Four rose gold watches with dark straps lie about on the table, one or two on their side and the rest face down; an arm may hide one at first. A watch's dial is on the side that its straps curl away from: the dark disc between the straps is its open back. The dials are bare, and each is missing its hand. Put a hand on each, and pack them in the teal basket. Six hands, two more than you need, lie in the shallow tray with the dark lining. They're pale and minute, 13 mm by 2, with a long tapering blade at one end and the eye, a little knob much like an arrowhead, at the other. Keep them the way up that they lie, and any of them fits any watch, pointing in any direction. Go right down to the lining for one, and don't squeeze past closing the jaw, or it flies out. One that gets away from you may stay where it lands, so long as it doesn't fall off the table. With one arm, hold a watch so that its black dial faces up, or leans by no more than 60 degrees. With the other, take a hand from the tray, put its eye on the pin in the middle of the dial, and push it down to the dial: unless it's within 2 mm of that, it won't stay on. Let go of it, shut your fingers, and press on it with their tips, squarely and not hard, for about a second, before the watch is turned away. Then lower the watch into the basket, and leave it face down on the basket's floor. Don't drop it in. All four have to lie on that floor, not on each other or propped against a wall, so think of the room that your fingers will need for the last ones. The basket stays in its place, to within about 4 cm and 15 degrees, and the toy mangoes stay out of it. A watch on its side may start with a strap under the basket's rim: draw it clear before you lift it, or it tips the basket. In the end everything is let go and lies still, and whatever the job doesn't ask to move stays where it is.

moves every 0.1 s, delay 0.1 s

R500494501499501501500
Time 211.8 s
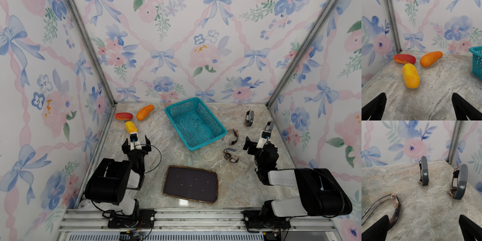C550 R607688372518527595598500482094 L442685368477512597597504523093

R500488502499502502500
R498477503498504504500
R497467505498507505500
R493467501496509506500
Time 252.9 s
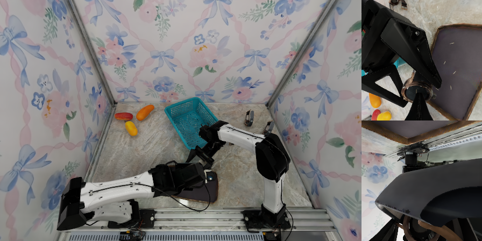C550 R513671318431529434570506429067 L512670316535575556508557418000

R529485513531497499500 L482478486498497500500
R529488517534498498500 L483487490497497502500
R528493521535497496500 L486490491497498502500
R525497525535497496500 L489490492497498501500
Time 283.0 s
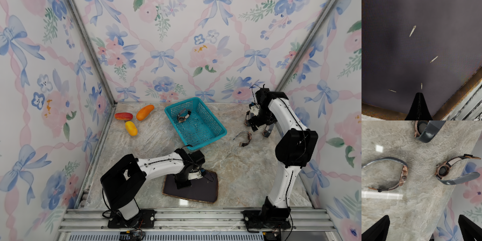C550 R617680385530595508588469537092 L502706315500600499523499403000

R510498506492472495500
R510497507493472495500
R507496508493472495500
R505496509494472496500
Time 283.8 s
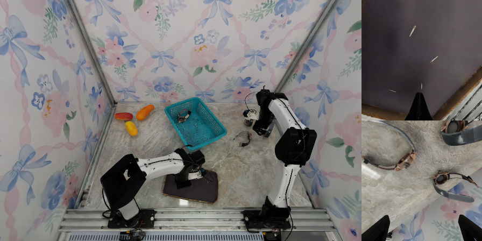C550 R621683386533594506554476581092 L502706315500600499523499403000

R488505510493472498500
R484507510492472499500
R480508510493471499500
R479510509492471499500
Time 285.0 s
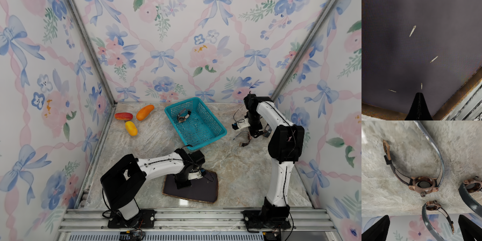C550 R610694389533594505494497600092 L502706315500600499523499403000

R490510503499494502500
R492510502500495503500
R492510502500495503500
R492510502500495503500
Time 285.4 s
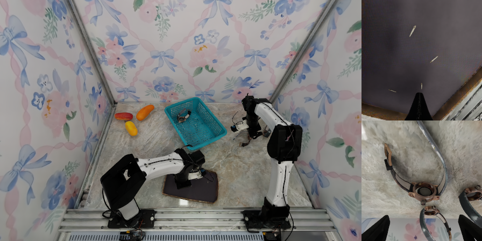C550 R610698389533594504489499599092 L502706315500600499523499403000

R492506504501496503500
R492504504501497503500
R492502503501498503500
R492502502500498503500
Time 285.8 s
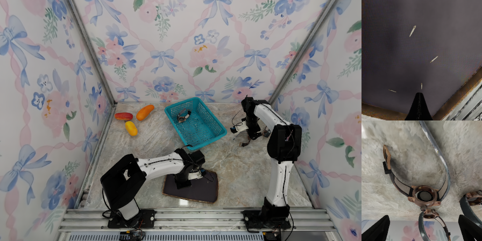C550 R610699390533594505487499599092 L502706315500600499523499403000

R492502501500498503500
R492502501
R492501501
R493501501
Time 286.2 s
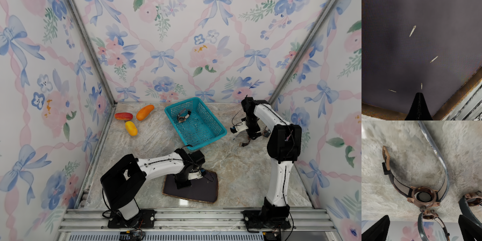C550 R609699390532595505486499599092 L502706315500600499523499403000

R495500501
R497500501
hold
hold
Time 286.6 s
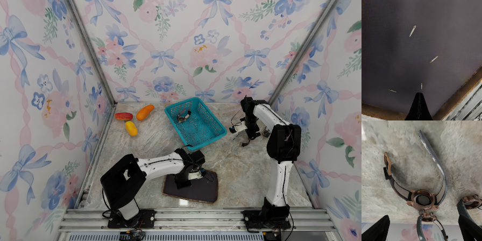C550 R607699390530595506485499599092 L502706315500600499523499403000

hold
R501503499500507499500 L504502500500497500519
R500506498500512499500 L508505500500494500519
R501509497500518499500 L508507501500494500512
R502508496501520499500 L508508502501496500500
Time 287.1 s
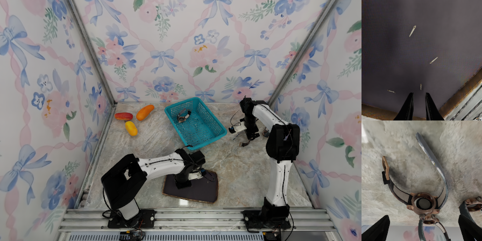C550 R607702390530595503492500600092 L503707315498600499525499403018

R505509497501516499500 L506506503501497499500
R506509497501511499500 L505506502
R507508498501507499500 L504505501
R507509498501504499500 L502506500
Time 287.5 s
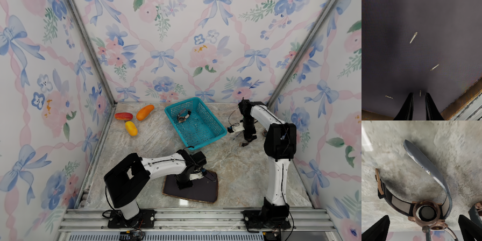C550 R607706389530595500503499600092 L504708316500600499527500404018

R507510498500503499500 L501506499
R508509499500503499500 L500506499
R508508500501503499500 L499506499
R508507499 L499506498
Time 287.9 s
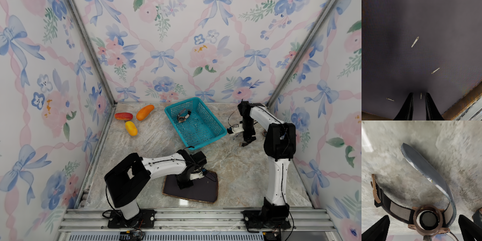C550 R607708389530595500503499600092 L505708316500600500527500404018

R508508499 L499508498
R508507500 L498510498
R508506500 L498509498
R508505499 L498506498
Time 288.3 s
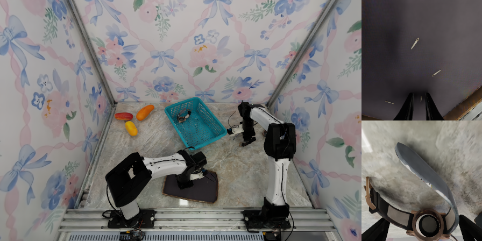C550 R608710389530595500504499600092 L505710316500600500527500404018

R507503499 L499504499
R506502499 L499503498
R506502499 L498504498
R506502499 L498503498
R506501499 L498503498
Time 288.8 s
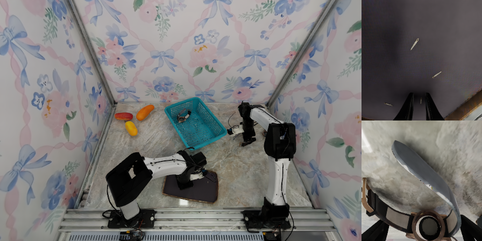C550 R608711389530595500505499600092 L505710316500600500528500404018

R504501499 L499502499
R502500499 L499502499
L499502499
L499502499
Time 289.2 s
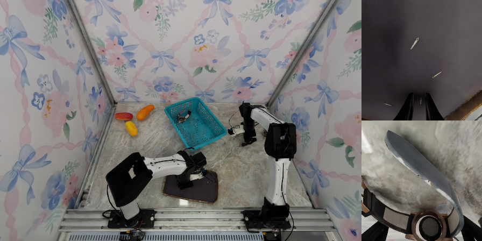C550 R609711389531595500506498600092 L505710316500600500528500404018

L499502499
L499502499
L499502499
R500500499499500500495 L499502499500500501495
R499500499499500500495 L499502499500500501495
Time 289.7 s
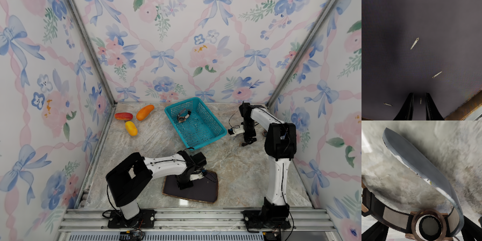C550 R610711389531595500506498600091 L505710316500600500528500404017

R499499499499500500490 L499501499500500501491
R500498499500500500490 L499501500500500500493
R500497500500500500490 L498501501500500501495
R500497501501499500490 L498501501500500501495
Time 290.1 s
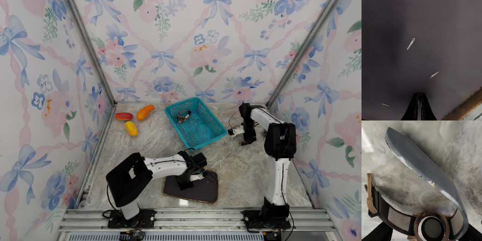C550 R610711388531595499506499600077 L505710315500600499527499404004

R500497501501499500490 L498501501
R500497501501500500490 L498501501
R500497500500500500490 L498501501
R500497500500500500490 L498500501
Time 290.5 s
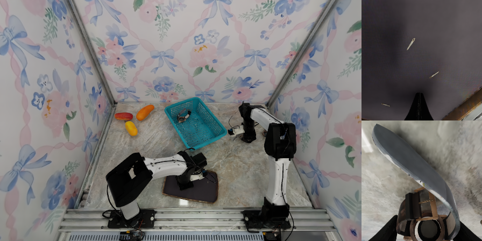C550 R610711389531595499506499600067 L505710315500600499527499404000

R501484499500500501495 L498490501
R501471499500501501495 L499479502
R508458491500507506495 L499466503502500500500
R515449484501513510505 L503454505505501498500
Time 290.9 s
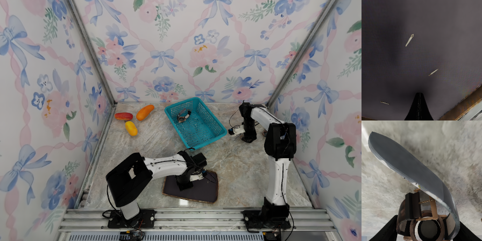C550 R610708388531595497507501600067 L504709314498600498527499404000

R518452473500518514500 L505453507508501496500
R515454468501521516500 L504456507510501496500
R503459469502521517500 L502463507511501496500
R493465470502521518500 L501467508512501496500
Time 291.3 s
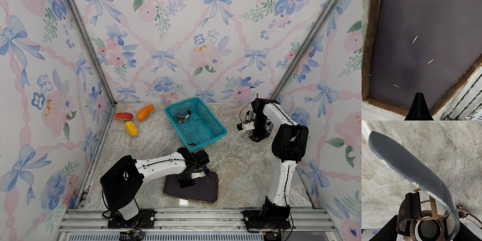C550 R618696381519598492527503596067 L505699315500600505526504403000

R482471470502522519500 L503466509513500495500
R473474470501523519500 L505465511514500494500
R463474473501523518500 L506465511514500494500
R457473476502523517500 L506464512515500493500
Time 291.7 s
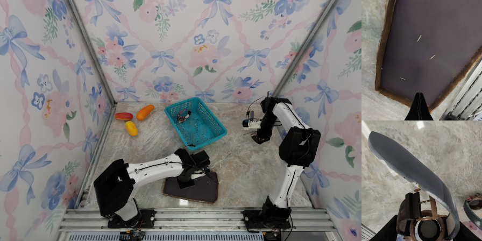C550 R614690372502599489545508589067 L505694316502599514524513404000

R463477483502519514500 L505468511512500494500
R459479484501518513500 L505469510512500494500
R455480485501517513500 L505469510512500494500
R453481483500517513500 L506469510512500494500
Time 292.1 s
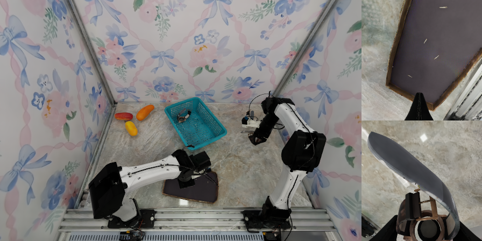C550 R604686367491599490559513579067 L506690317504597522523521405000

R451479482499517513500 L506467510512500493500
R450477483499518512500 L505466510512499493500
R449479482498518512500 L505466510512499492500
R461483486498515510500 L505470509510499493500
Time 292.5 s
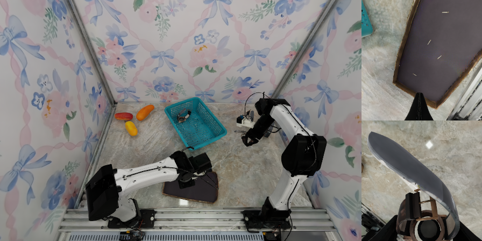C550 R591682362482598490569520570067 L506686317506595529522527406000

R462483485497515511500 L504470509510499493500
R461482485496516511500 L505469509511500493500
R456481481495517512500 L505467509512500492500
R450478479494517513500 L505464509513500492500
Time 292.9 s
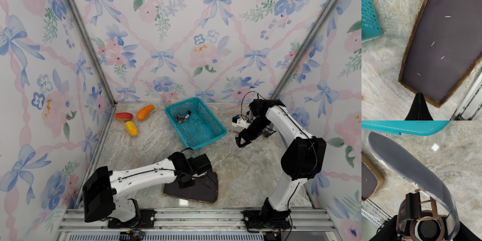C550 R581680358475596488576527559067 L506683318508594535522532408000

R449477478493518514500 L505464510513499492500
R455478481493517513500 L505465510512499492500
R456479480491518513500 L505465509512499492500
R455478480489518513500 L504464509513499491500
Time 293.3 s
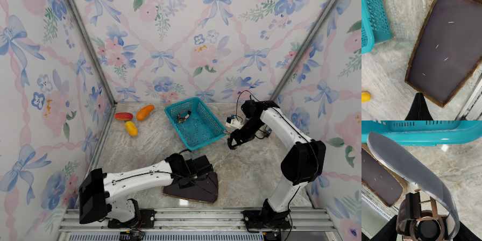C550 R568676352466593485581537545067 L507679319510590542521539410000

R460479482490516512500 L504465509512499491500
R458478481489516512500 L504464509513499491500
R457476481487517513500 L505463510513499491500
R464477484490514512500 L505465509512499491500
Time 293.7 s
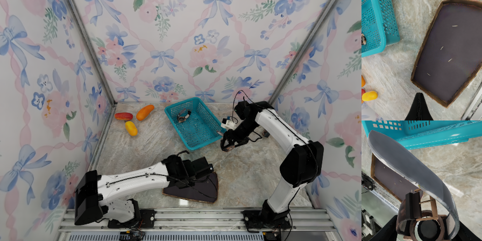C550 R557673347458589480584546528067 L507675319513587548521545413000

R461476483488515512500 L505463510513499490500
R458475483486516512500 L506460510514499489500
R465477487489513511500 L506463509512499490500
R463476488487513512500 L506462509512499490500
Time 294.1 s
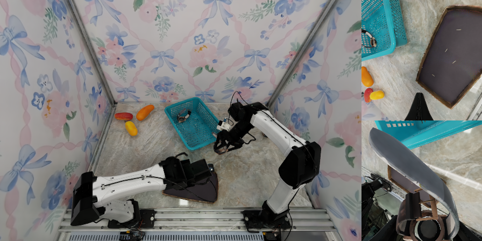C550 R547670342451583473584553510067 L507671319515583554521551417000

R461475490486514512500 L506461510513499490500
R454474490483515512500 L506460510514499489500
R449475489481515513500 L507458511515499488500
R449479491478514513500 L507459512515499489500
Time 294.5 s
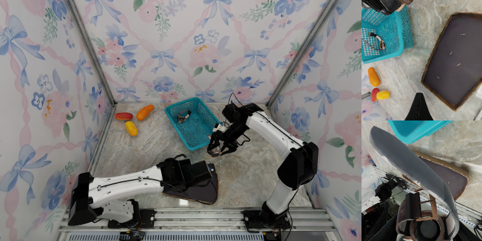C550 R537666337444576468582557491067 L508667320518578560522557421000

R450483494476514512500 L507462513514499489500
R453486497476513510500 L507466514513499490500
R456486497478511510500 L507469514511499490500
R463485498482509510500 L506472513510499491500
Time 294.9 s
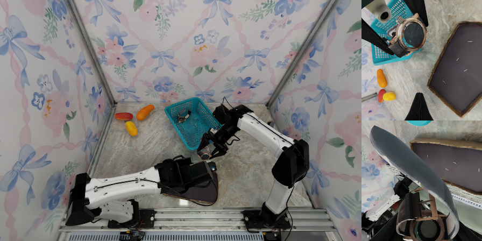C550 R525665334437566458578554468067 L510663322521572566524562425000

R468486499485507509500 L504476512508499493500
R472487501487506509500 L503479511507500493500
R474488501489504509500 L502481511506499494500
R477489501491503509500 L501483511506499494500
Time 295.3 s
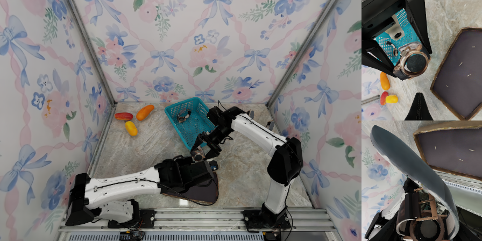C550 R519665333433558454574549455067 L511662323523570568524564427000

R480488501494502508500 L500483510506499494500
R481488501495502508500 L500485510505498494500
R481489501494502508500 L500485511505498494500
R481490502494502508500 L500484512505498494500
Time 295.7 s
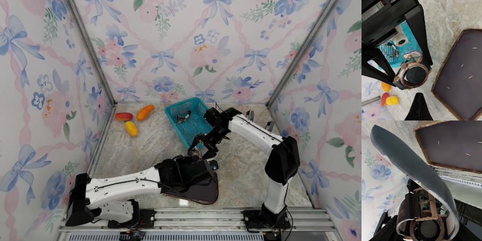C550 R516665332432555452573547450067 L512662324523569569524564427000

R483491502495501508500 L500485510505499495500
R486490502497500508500 L500484508505499495500
R488489502498500508500 L500484507504499495500
R489488502499500508500 L500484507504499495500
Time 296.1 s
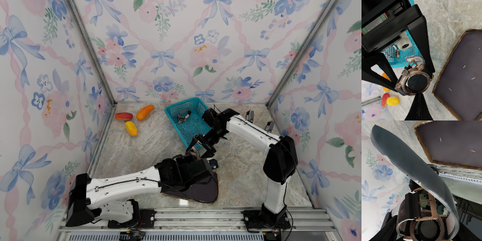C550 R514666332431553451572545447067 L512662325523568569524565428000

R490488502500500508500 L500484507504498495500
R490489502500499508500 L500485506504499495500
R492490501500499507500 L500487504503499495500
R494493501500499505500 L500490503502499497500
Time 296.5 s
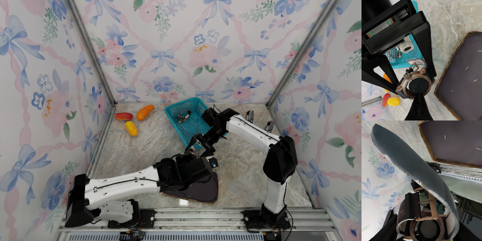C550 R512664333428550451570548447067 L512660327525566571527566430000

R497497500 L500494501
L501498501
L502498500
hold
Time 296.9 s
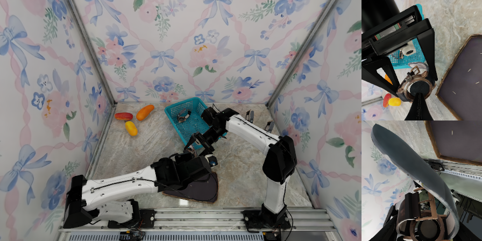C550 R512663333427548450569549446067 L512658327526565572528566431000

hold
L500502499
L500503499
L499503499
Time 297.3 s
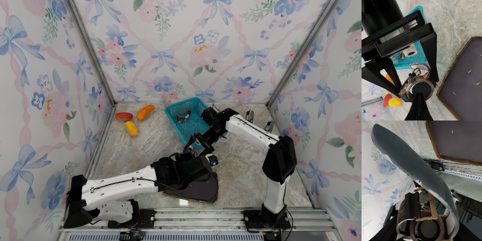C550 R512663333427548450569549447067 L512658327526564572529566431000

L499502499
hold
hold
hold
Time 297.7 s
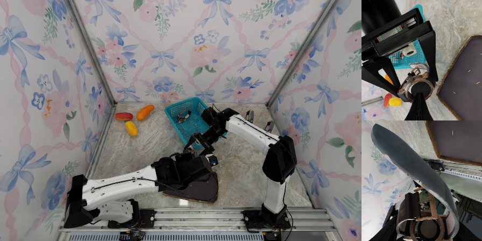C550 R512663333427548450569550447067 L512658327525565572528566431000

hold
L500499498
L500497497
L500497497501499500500
L501498497502498500500
L501499498504496501500
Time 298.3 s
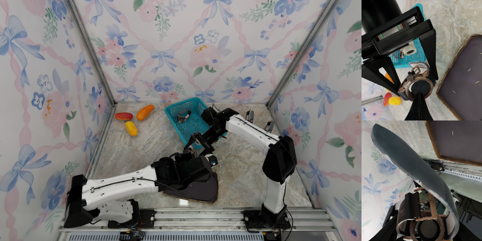C550 R512663333427548450569550447067 L511658326525565572529566431000

L501500499504495502500
L500499500505494502500
L499498501505494502500
L498497501506494502500
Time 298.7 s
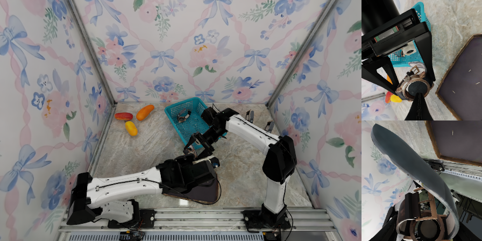C550 R512663333427548450569550447067 L512659326520563575530569434000

L498498501505494503500
L498498501505494503500
L498498501505494503500
L497499502505495502500
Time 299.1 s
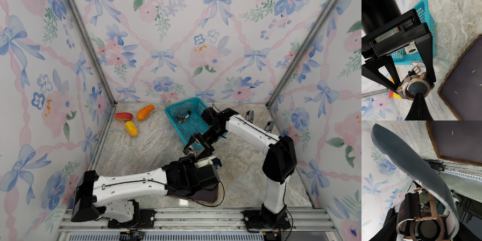C550 R512663333427548450569550447067 L513659326515560579531573439000

L497500504504497501500
L497501505502498501500
L498502506
L499503505
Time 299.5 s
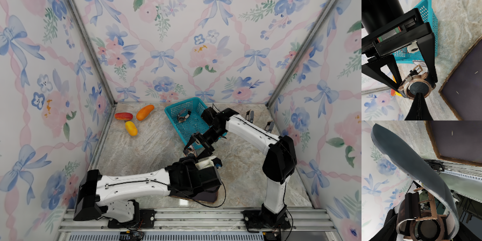C550 R512663333428548450569549447067 L513658326513559580532574441000

L498504506
L498504504
L498505503
L498505502
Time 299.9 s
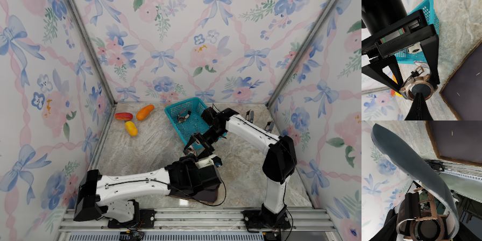C550 R512663333428548450569549447067 L513658327513558580533574441000

L498505502
L498505502
L497505502
L498504501
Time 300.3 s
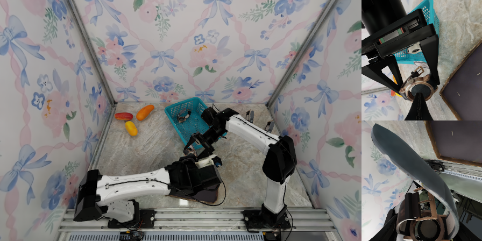C550 R512663333428548450569549447067 L513659327513558580532574441000

L499502500
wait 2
L499501501501499500500
L499502502
L499502503
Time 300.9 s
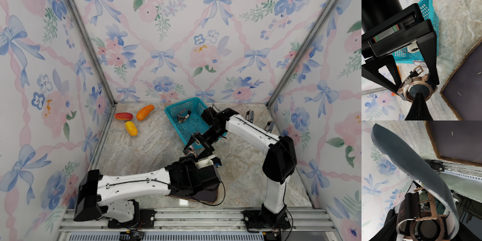C550 R512663333428548450569549447067 L512660327512558581531575441000

L499502504
L499502505
L499503505
L500503504
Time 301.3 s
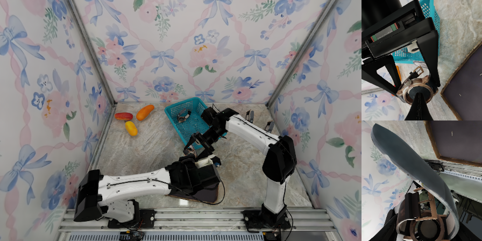C550 R512663333428548451569550447067 L512661329512557581532575442000

L500503504
L499503504
L499503503
L499503503
